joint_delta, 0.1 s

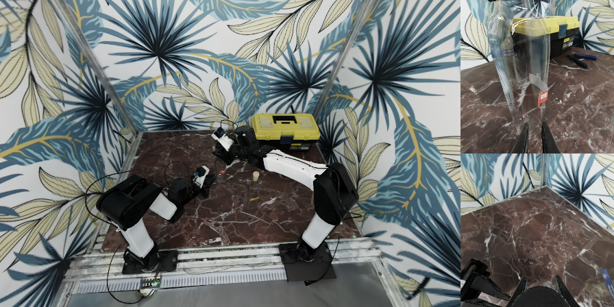R joints 35 97 72 -4 -19 -11, 377 34 222, 46 75 -47, 85 -53 -1, 27. L joints -31 102 19 74 16 3, 315 59 107, 67 -72 -17, -73 -68 0, 13. Camera -118 2 813, 63 -3 -78, -5 -100 0

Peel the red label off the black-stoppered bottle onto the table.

R501501503491501496473 L485491514475481498499
